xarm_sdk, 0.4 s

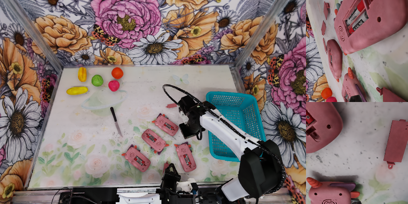R 268 -181 75, -3 -1 -100, 31 -95 0, 0. L 126 -90 54, 81 -23 -53, -49 21 -84, 0. Camera 31 6 843, 48 -2 -88, -3 -100 1
right.set_servo_cartesian([268.2, -181.3, 75.0, 179.7, 1.7, 17.8])
right.set_gripper_position(0)
left.set_servo_cartesian([126.3, -90.5, 54.3, -122.3, 3.2, -107.7])
left.set_gripper_position(0)

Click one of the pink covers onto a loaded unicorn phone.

right.set_servo_cartesian([344.5, -184.2, 68.0, 180.2, 1.1, 22.1])
left.set_servo_cartesian([167.0, -21.3, 75.2, -120.3, 2.1, -95.3])
